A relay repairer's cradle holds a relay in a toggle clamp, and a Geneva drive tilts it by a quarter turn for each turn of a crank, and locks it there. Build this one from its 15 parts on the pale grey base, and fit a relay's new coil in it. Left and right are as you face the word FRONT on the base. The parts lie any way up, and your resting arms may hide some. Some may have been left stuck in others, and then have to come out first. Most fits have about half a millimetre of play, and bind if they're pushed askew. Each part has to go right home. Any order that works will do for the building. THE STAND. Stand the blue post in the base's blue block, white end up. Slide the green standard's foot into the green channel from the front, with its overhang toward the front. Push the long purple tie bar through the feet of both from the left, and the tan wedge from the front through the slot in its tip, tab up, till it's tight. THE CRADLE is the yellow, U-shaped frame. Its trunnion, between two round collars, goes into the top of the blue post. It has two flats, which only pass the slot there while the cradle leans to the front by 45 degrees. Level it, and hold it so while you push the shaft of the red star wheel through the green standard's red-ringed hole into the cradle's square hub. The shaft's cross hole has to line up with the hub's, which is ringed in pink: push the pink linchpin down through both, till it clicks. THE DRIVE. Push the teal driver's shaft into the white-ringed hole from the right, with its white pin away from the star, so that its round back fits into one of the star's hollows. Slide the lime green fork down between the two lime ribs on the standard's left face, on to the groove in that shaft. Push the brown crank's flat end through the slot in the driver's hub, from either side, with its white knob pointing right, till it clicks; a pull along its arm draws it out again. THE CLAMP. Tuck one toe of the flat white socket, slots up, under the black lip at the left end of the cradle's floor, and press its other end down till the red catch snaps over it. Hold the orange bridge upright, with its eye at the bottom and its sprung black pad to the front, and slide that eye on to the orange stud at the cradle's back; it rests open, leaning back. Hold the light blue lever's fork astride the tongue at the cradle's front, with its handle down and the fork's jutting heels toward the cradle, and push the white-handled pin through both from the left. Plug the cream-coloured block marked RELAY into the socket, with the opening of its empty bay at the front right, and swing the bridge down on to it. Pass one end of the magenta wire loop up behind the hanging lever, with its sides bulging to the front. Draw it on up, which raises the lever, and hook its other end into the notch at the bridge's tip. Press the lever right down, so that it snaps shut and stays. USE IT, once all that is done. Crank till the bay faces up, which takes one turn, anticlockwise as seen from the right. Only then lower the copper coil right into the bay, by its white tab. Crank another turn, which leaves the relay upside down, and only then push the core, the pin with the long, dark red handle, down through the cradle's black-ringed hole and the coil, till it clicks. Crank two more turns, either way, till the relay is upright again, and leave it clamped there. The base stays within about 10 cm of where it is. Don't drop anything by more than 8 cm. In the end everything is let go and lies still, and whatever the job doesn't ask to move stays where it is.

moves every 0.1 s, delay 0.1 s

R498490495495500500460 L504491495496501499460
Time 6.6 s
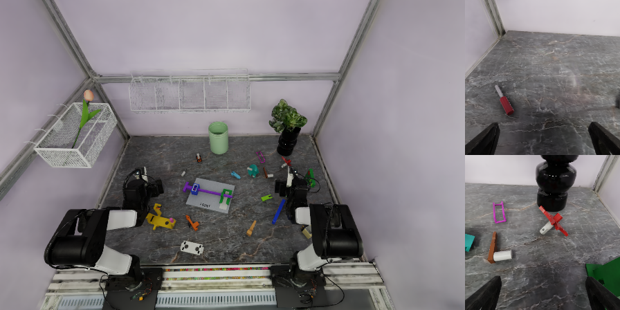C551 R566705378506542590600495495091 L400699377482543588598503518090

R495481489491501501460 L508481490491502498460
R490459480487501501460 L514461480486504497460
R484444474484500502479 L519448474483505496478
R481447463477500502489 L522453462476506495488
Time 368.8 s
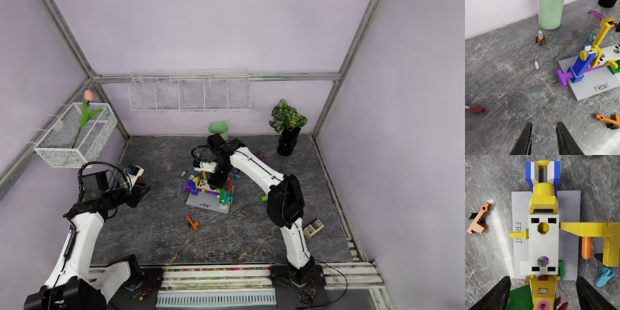C551 R481686364465594503525506597081 L414674354542561567585499447023

R525464488492522498500
R533478484489527497500
R534481484490530498500
R533487484490530499500
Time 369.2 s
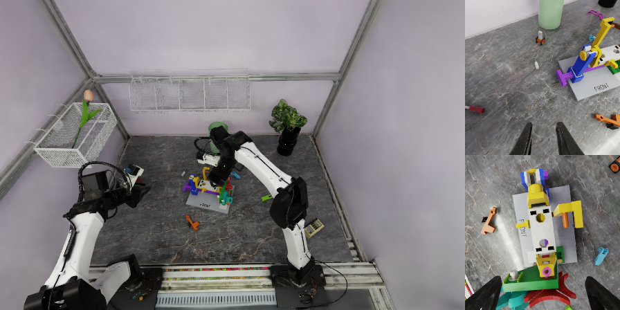C551 R486676363466594506541510591090 L414674354542561567585499447023

R533495483490531499500
R530500486490531500500
R528501489492531501500
R526499492493531502500
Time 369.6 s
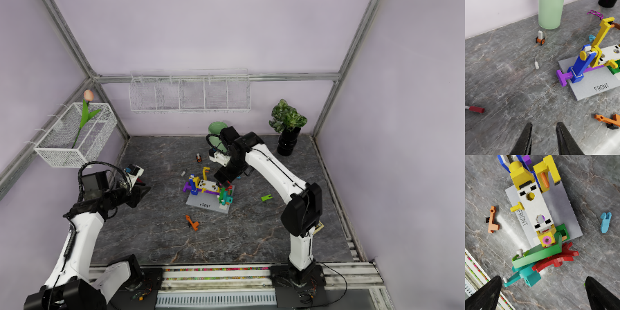C551 R496674357468595507564516575090 L414674354542561567585499447023

R525499493494531503500
R525500493494531503500
R526502492494531502500
R526503492494531502500
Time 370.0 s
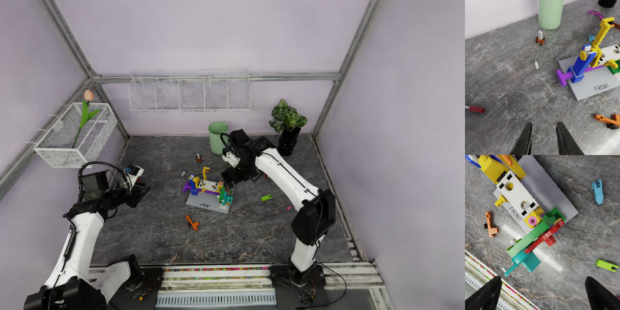C551 R503673354469595509582522553090 L414674354542561567585499447023

R526504492494531502500
R527505492494531503500
R527505492494531503500
R527506492494530503500
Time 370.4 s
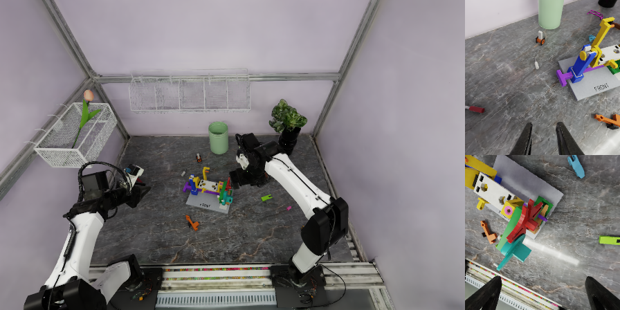C551 R511674350471595512593526527090 L414674354542561567585499447023

R526506492495530503500
R525507491494530503500
R525508490494530503500
R526508491494530503500
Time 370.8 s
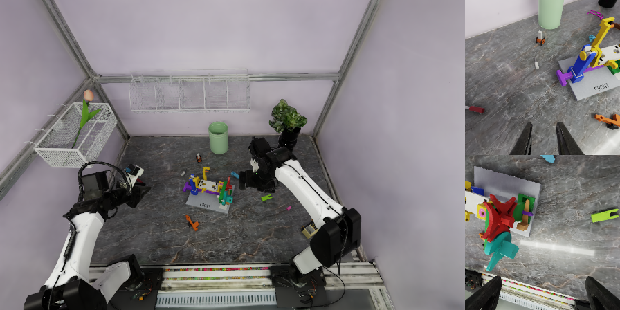C551 R519676347471595514596529499090 L414674354542561567585499447023

R527509491494531502500
R526509491494530503500
R526510490494530503500
R526510489494530503500
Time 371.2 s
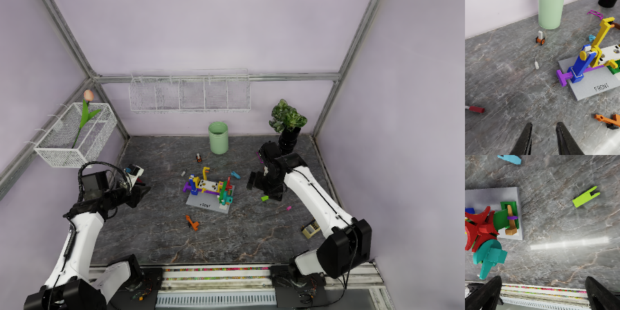C551 R526677344473595516591530470090 L414674354542561567585499447023

R525510489494530503500
R524510489494530504500
R524511489494529504500
R525512488494529504500
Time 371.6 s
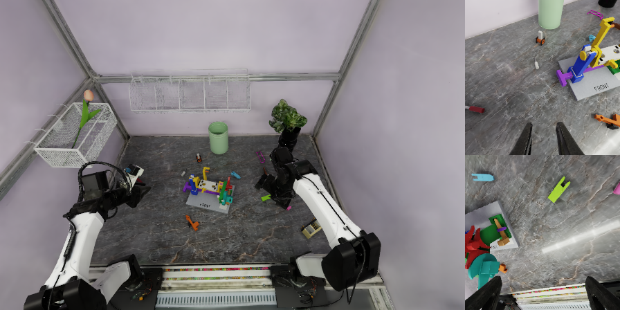C551 R534679340475595518577531445090 L414674354542561567585499447023

R524512488493529504500
R524513487493529504500
R524513487493529505500
R524513485493529505500
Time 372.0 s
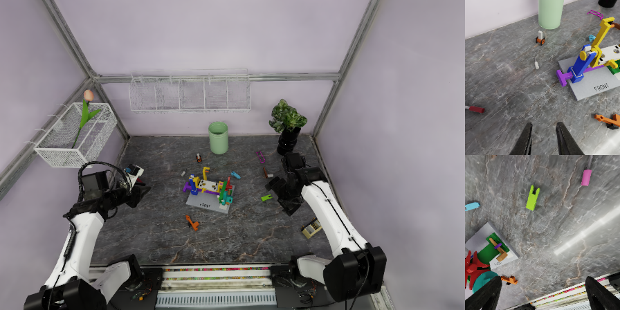C551 R542682338478595520558529424090 L414674354542561567585499447023

R524513485493529505500
R523513485493528505500
R522514485493528505500
R522514485493527505500
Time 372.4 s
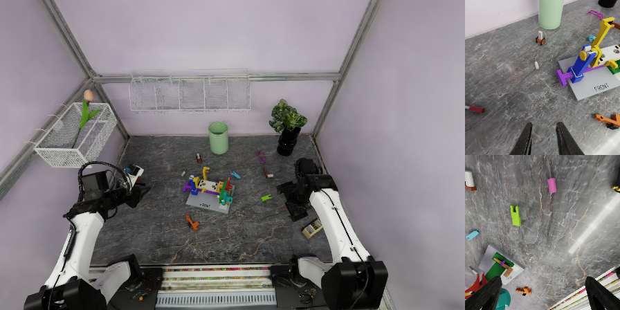C551 R550684334480596522532527409090 L414674354542561567585499447023

R522514485493527506500
R522514486493528506500
R521515486493528506500
R521515487494527506500
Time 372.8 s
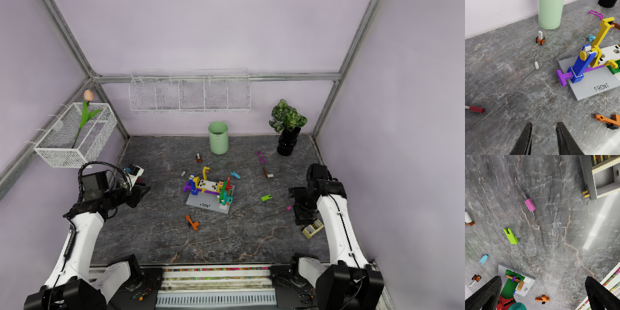C551 R558687332482596523504524403090 L414674354542561567585499447023

R522514488495527506500
R522514488496527506500
R522514488496527506500
R521516488496527506500
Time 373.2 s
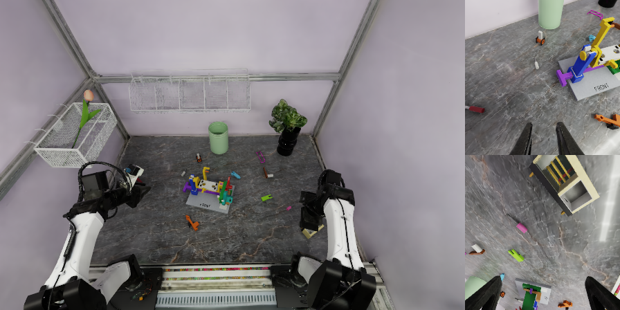C551 R567690329484596524476519405090 L414674354542561567585499447023

R521516488495527506500
R521517488495527506500
R522518487495527507500
R522520487495527507500
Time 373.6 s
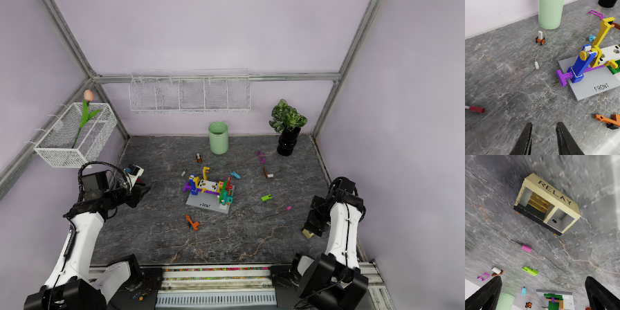C551 R575694326487596525450516415090 L414674354542561567585499447023

R521521487495527508500
R518520489496524507500
R515519490496521506500
R511517492497518506500
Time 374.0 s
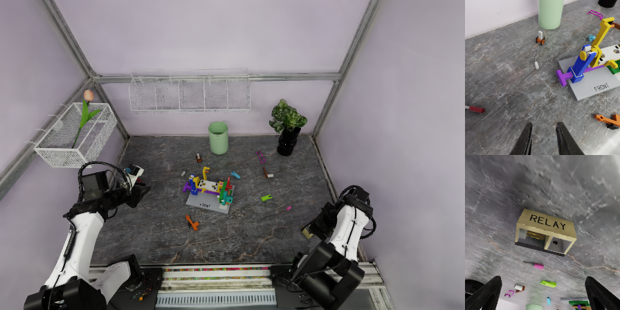C551 R584698323490596525428510431090 L414674354542561567585499447023

R507514493497513505500
R504514494497511505500
R501514494497508505500
R499515493497508505500
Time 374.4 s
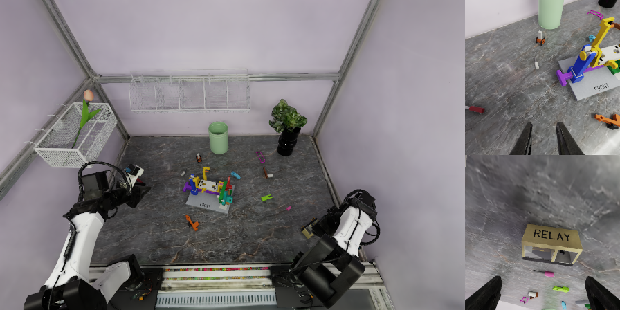C551 R588701322491596526420508441090 L414674354542561567585499447023

R499515492497508505500
R499515492497507505500
R499515493497507505500
R498513494497506504500
